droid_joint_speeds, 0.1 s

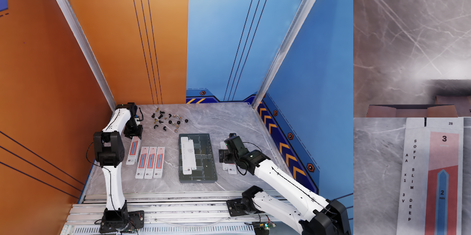R joints 21 52 36 -42 19 24, 232 -271 114, 57 -13 -81, -15 -99 5, 94. L joints -6 129 115 -78 2 1, 424 260 88, -4 -1 -100, -10 -99 2, 48. Camera -123 35 847, 67 -4 -74, -10 -99 -3

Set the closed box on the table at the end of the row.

[-0.25, -0.01, -0.31, 0.27, -0.14, -0.09, 0.01, -0.01, 0.07, -0.14, 0.22, 0.01, 0.04, 0.62]
